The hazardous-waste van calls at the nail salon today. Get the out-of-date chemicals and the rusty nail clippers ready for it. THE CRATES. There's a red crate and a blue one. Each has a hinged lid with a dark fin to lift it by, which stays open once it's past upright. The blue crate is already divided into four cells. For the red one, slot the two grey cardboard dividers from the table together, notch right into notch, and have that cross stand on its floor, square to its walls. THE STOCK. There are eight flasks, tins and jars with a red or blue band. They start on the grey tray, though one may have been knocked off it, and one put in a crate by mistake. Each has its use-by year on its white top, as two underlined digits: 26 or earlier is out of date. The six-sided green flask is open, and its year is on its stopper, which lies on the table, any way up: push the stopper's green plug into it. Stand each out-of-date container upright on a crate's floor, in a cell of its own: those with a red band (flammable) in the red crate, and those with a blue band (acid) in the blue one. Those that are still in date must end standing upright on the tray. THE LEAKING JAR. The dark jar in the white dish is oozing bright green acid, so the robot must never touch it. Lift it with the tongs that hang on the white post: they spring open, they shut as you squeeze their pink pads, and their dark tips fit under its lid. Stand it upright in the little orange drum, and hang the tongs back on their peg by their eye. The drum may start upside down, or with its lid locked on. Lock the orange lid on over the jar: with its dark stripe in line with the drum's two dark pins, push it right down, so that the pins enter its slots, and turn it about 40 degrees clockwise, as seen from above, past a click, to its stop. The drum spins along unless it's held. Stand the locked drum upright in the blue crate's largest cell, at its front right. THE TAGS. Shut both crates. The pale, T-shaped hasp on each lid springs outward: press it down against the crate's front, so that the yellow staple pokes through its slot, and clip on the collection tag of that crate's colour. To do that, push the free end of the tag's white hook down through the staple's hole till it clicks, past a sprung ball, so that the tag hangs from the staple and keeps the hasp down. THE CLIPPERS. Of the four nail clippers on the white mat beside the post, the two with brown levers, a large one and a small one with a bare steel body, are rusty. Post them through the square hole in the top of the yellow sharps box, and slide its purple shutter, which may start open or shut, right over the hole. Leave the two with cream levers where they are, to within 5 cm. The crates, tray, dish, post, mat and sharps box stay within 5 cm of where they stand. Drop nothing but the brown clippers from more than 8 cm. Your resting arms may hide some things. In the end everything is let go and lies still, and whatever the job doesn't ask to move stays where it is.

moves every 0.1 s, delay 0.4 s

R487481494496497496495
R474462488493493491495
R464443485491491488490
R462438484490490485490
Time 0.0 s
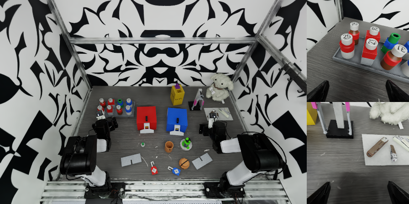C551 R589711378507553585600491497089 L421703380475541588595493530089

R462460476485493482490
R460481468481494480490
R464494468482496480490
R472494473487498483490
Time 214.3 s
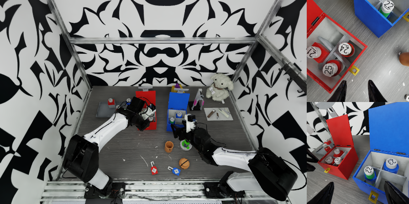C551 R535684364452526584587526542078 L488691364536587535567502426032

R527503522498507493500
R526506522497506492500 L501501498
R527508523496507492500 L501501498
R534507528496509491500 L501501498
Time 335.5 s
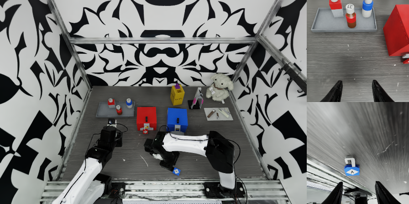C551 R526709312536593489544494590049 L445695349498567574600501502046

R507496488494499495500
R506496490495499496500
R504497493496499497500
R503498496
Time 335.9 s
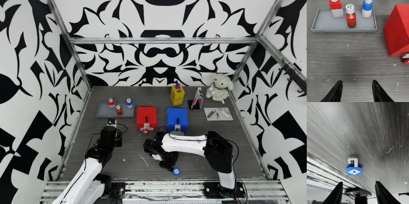C551 R526709311536592487543495590049 L445695349498568574600501502046

hold
hold
hold
hold
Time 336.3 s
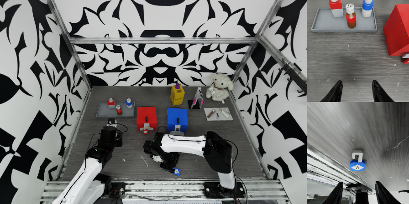C551 R527708308539590484542498591049 L445695349498568574600501502046

hold
R502509499
R505516498
R507521497
R506521497
R502519498
R500516499501499503500
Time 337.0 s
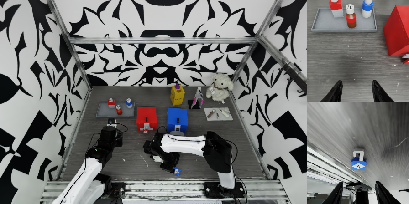C551 R528708308540590483542499591049 L445695349498567574600500502046

R499513500
R500512500
R501512500
R502513499
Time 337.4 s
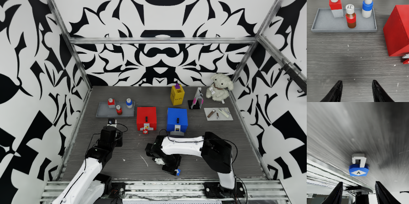C551 R531713306542589482541499591049 L445695349498567574600500502046

R502512499
R501509500
R500507500
R500506500
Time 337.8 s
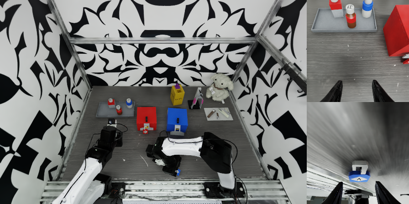C551 R531716306541590483541499591049 L445695349498567574600500502046

R500505500
R501505500
R501504500
R500504500
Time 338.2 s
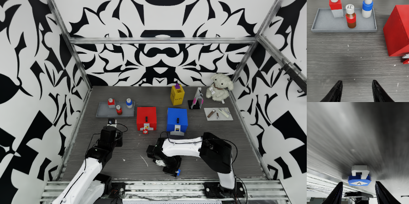C551 R532717306541590483541499591049 L445695349498567574600500502046

R499502500
hold
hold
R499501500501500500495
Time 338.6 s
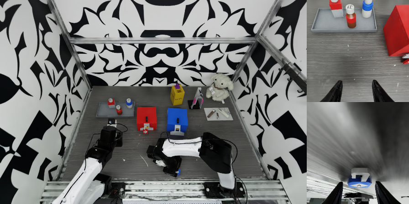C551 R532718306540590483541499591049 L445695349498567574600500502046

R499501500501500500495
R499501501501500500492
R499501501501501500492
R500501502501501500492
R499501502501500500492
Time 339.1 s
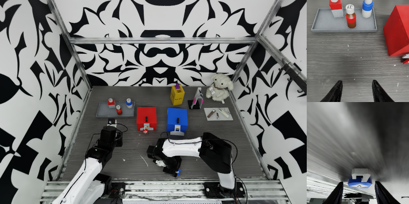C551 R532718306540590483541499591047 L445695349498567574600500502046

R499501502501500501492
R499501501501500501492
R499501501501501501492
R499501501500501501495
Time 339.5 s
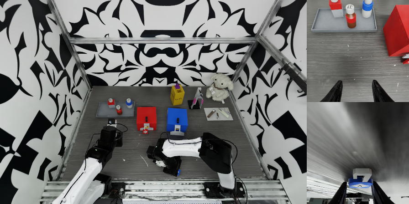C551 R532718305541590483540499592036 L445695349498567574600500502046

R499501501500501501495
R499501501501501501506
R499501501
R499501501
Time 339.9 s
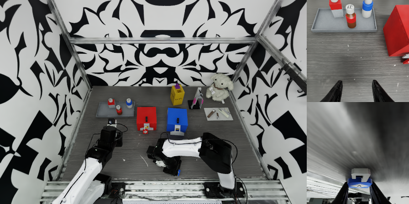C551 R532718305541590483540499592031 L445695349498567574600500502046

R499501501
R499501501
hold
hold
hold
R498501501
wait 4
R499485505503502503500
R500469509507505505500
R500468516512508508500
R502470521517511510500
R506478525519514510500
R508485527520515510500
R505486529521515510500
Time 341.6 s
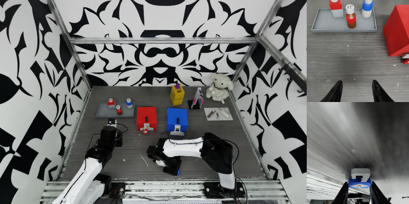C551 R531716306538591485542497591031 L445695349498567574600500502046

R502485530522515512500
R500484532523515513500
R500484532523516513500
R500484533524516514500
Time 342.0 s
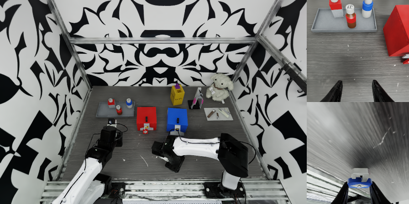C551 R533712312526596497553488584031 L445695349498567574600500502046

R500484533524516514500
R500484533524516514500
R499482535524517514500
R499482534525517515500
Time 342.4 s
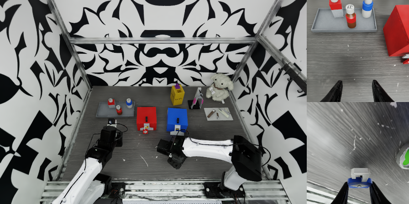C551 R534710318516598514566479572031 L445695349498567574600500502046

R500482533525517515500
R500482531525517515500
R499481531526517516500
R498481530526517516500
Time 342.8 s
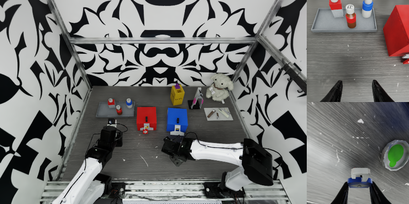C551 R535709325508595531577474558031 L445695349498567574600500502046

R498480530526517517500
R498479530527517517500
R497478529527517518500
R497477528528516518500
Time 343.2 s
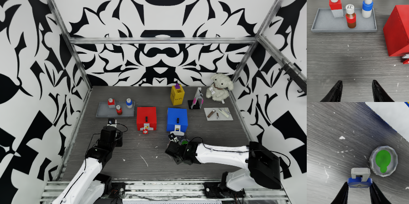C551 R537709331504588548587474541031 L445695349498567574600500502046

R497475528528517518500
R495475523522513515500
R495475522521512514500
R497479520519511513500
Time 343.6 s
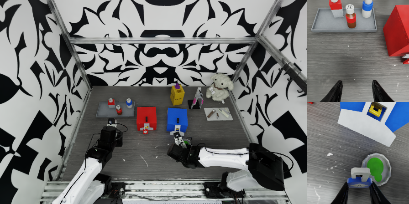C551 R539709337503576564595477523031 L445695349498567574600500502046

R500483518519511511500
R500484517518511510500
R499482517518511511500
R499481517518511511500
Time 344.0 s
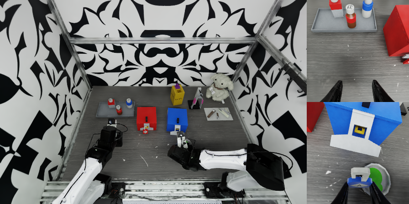C551 R539706342502564577599486509031 L445695349498567574600500502046

R499482515516510510500
R499483512513508508500
R499484508509506506500
R499485506507504504500
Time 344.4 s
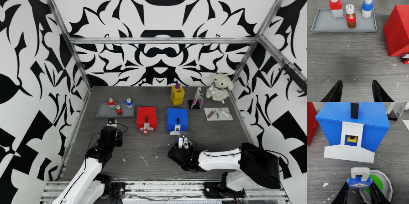C551 R540706345505554584600492499031 L445695349498567574600500502046

R499487505506503503500
R499488505505503502500
R499490504504503502500
R499492503503502501500
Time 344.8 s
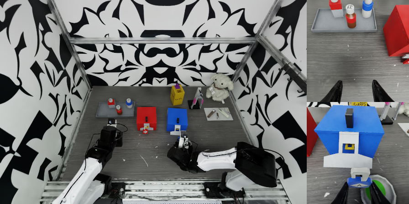C551 R540705347506548588600498494031 L445695349498567574600500502046

R498494502
R497495502
R496496501
R497498500
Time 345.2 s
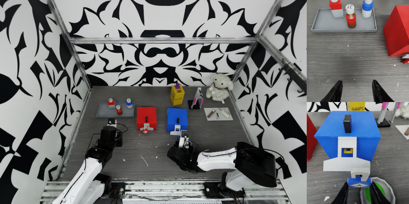C551 R540704347508545589600499492031 L445695349498567574600500502046

hold
hold
hold
hold
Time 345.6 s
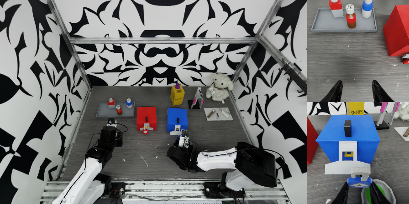C551 R540702348508543590600500491031 L445695349498567574600500502046

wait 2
R502504507500499500500
R502507515
R502513519
R502521520499498500500
R500523518499497500500
R498520517499497501500
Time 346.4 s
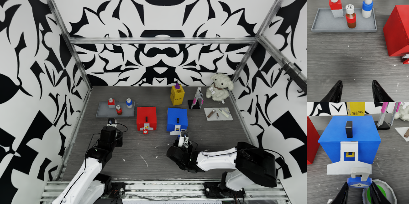C551 R539702349508543590600501491031 L445695349498567574600500502046

R497513513500497502500
R497508512500497502500
R498505512500497502500
R499506512
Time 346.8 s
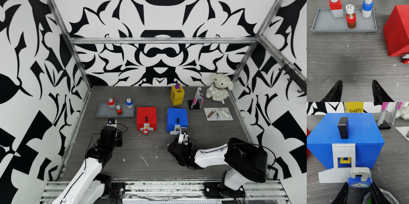C551 R541707355510543590599500489031 L445695349498567574600500502046

R499505508
R498504508
R499503509
R499504511
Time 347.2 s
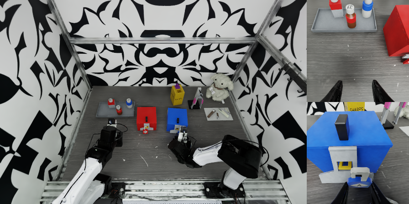C551 R540708358509542590599501490031 L445695349498567574600500502046

R499503511
R497502508
R496501507
R495501505
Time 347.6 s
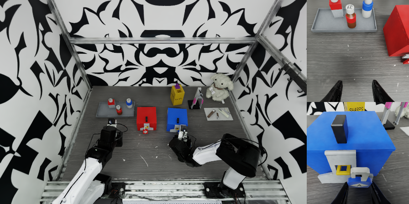C551 R541709360509542590599501490031 L445695349498567574600500502046

R495501505
R496501505
R496501505
R497500504
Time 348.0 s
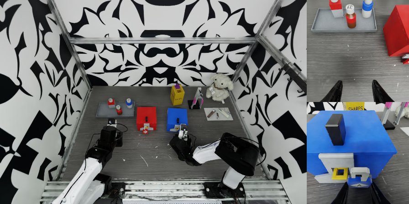C551 R542709361509543590599500490031 L445695349498567574600500502046

R497500502
R498500501
hold
hold
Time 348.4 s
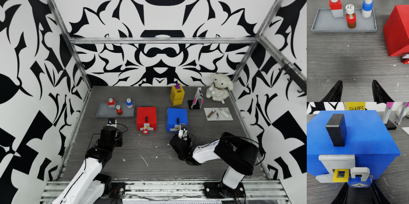C551 R541710362508543590600501491031 L445695349498567574600500502046

hold
hold
R498500500
R495500501
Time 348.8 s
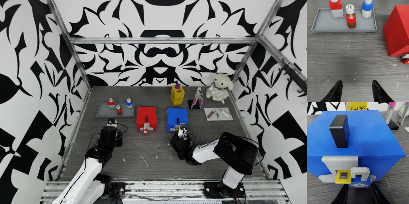C551 R540710363506543590600502492031 L445695349498567574600500502046

R494500501
R493500500
R493501499
R495501499
R497500498
R499500498
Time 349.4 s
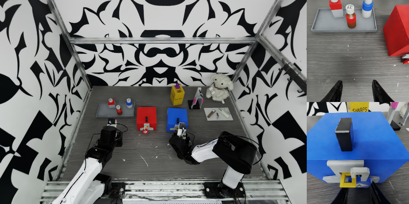C551 R539709364506543590600503492031 L445695349498567574600500502046

R499500498
R499499498
R499500498
R499500498
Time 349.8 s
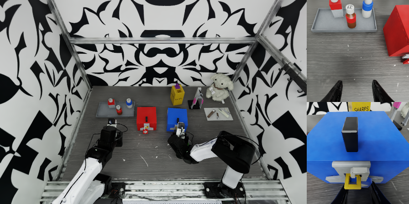C551 R538710364506543590600502492031 L445695349498567574600500502046

R499500498
R499500498
hold
hold
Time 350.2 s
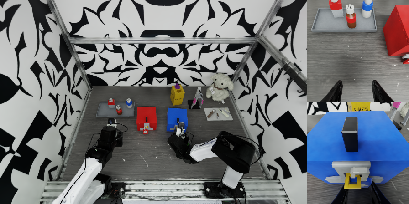C551 R538710364507543590600502491031 L445695349498567574600500502046

hold
hold
R499502500
R498503499
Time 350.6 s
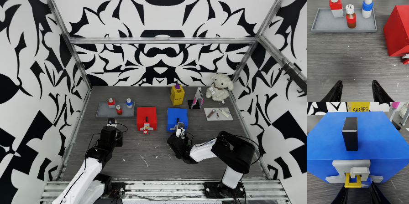C551 R538710364508543590600501491031 L445695349498567574600500502046

R498506499
R498509499
R498510500
R499509501
R499508500
R500510499
R500513498
R500513498498497500500
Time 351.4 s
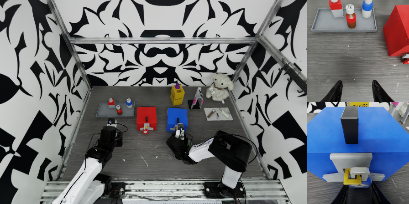C551 R538712364509543590599500490031 L445695349498567574600500502046

R500513497497497500500
R501509497498497501500
R501505498498498501500
R501505498498498501500
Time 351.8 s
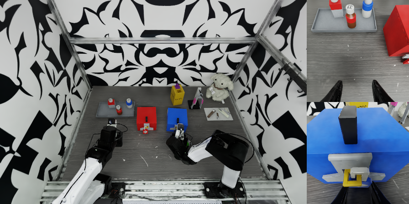C551 R538712364510541591599501489031 L445695349498567574600500502046

R501505498
R501505498
R501505498
R502504498
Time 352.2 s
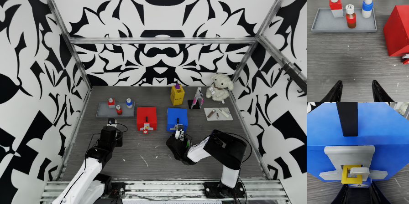C551 R538714364509542590599501489031 L445695349498567574600500502046

R502504498
R502504498
R502504498
R501504498
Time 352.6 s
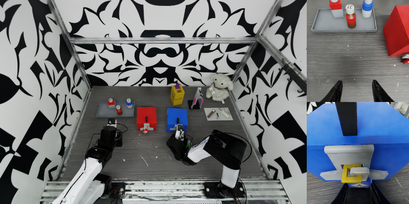C551 R537714364508542591599503490031 L445695349498567574600500502046

R501504498
R501504498499499498515
R501504498499499498515
R502502499500500498511
R502496502
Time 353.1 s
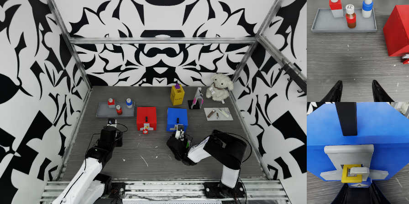C551 R537714364508542591599503490031 L445695349498567574600500502046

R503497502502502500500
R503497502502502500500
R503482485501503500500
R504467467500503501500
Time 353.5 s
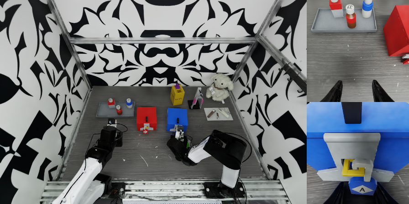C551 R537716363505545589600502493046 L445695349498567574600500502046

R519464467496506503495
R535468477492510506495
R547485489489513504492
R553497490485513503492
R550500489483511504494
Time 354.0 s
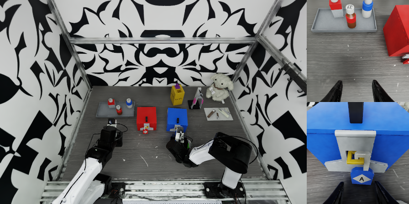C551 R536712357504546589600501495045 L445695349498567574600500502046

R545497489484510505500
R542496496485509506500
R541497501484508506500
R541496508485507507500
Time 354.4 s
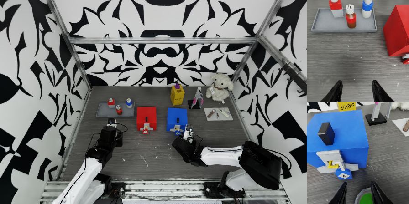C551 R548704354511554584598506483035 L445695349498567574600500502046

R523493506490503506500
R516490514493500506500
R515489521493499506500
R524487530493502506500
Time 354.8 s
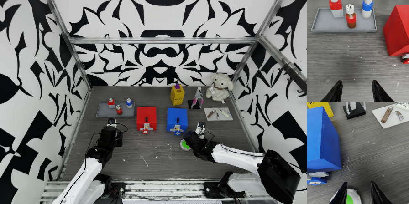C551 R564703353518567572595507469034 L445695349498567574600500502046

R516488525496501505500
R514490525496499504500
R517490526495499505500
R525488533494501505500
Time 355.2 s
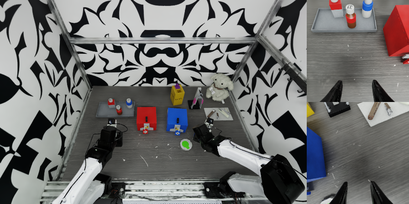C551 R574703357520575563592508461034 L445695349498567574600500502046

R518487527497500505500
R516488526497499505500
R519490526495500505500
R526489532494502505500
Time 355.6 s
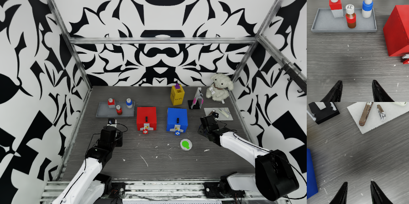C551 R582703364520581556590508456034 L445695349498567574600500502046

R521488526497501504500
R519489524496501504500
R521490525495501504500
R528490532493503505500
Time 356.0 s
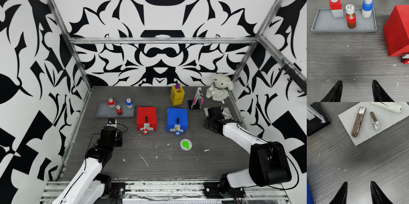C551 R590702372519585549587508452034 L445695349498567574600500502046

R523491524496502504500
R517495524492503505500
R514499526489505506500
R513499529489506506500
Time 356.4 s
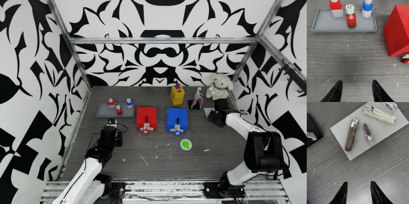C551 R598701380518589542585508447034 L445695349498567574600500502046

R510504525488508507500
R503507515486509508500
R499506515487510508500
R498504507490508506500
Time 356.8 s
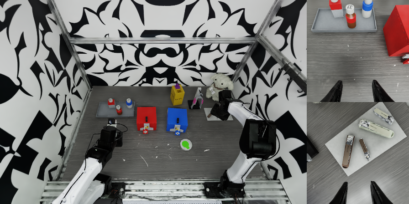C551 R605701390516593534582506443034 L445695349498567574600500502046

R498503502491507506500
R498501502492507505500
R498500507493507505500
R499501506494506504500
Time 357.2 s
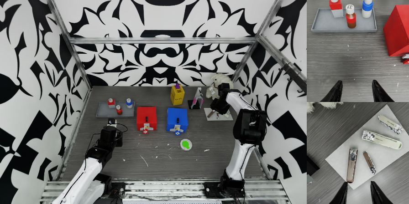C551 R606705399513597521577504437034 L445695349498567574600500502046

R498502503493506504500
R498501502494505504500
R498501504494505504500
R499501502495505503500
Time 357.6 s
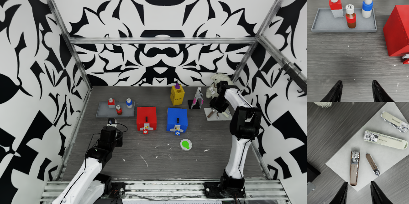C551 R606706401510599513574502433034 L445695349498567574600500502046

R499499500496504503500
R499498496497503502500
R499496497498503502500
R500496499
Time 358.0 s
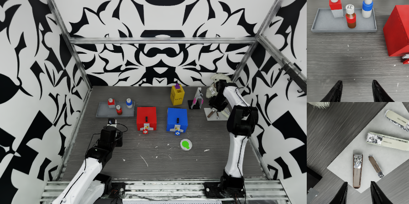C551 R606708404508599508572500430034 L445695349498567574600500502046

R500496501
R500497500
hold
hold
